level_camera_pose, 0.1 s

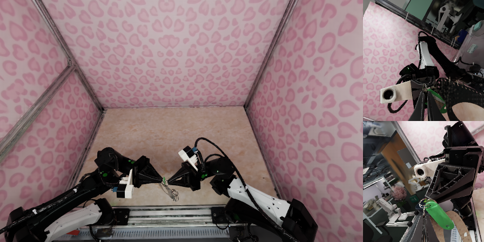R -41 557 180, -91 -18 -36, -40 54 74, 1. L -87 546 184, 92 -8 -39, -12 88 -47, 5. Camera 885, -1 77 64, 100 1 0
R490639295409482464460554574001 L478636296592492461488588453005

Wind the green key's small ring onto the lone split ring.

R490639296408481465461553575000 L478636297592493462488588454004
